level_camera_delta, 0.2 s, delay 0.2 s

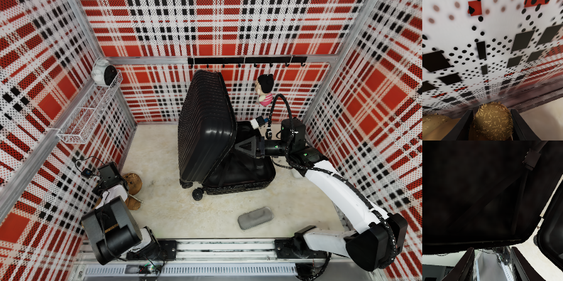R 98 522 396, -97 20 16, 26 85 46, 45. L -513 760 358, -78 57 26, 31 0 95, 41. Camera 878, -1 77 64, 100 1 0

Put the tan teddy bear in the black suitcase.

R480500479553483517499 L501508498498500498459
